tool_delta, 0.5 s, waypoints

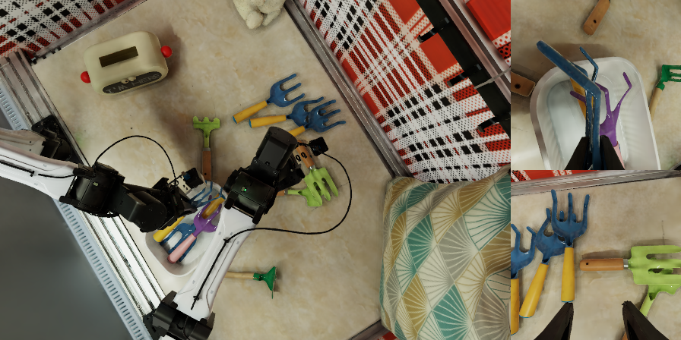R 90 767 79, 47 83 31, 46 7 -89, 44. L -156 782 -41, 59 79 -15, 38 -44 -81, 8. Camera 892, 0 100 6, 100 0 0

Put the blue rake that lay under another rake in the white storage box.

R497501502500499500501 L498521508489506506492
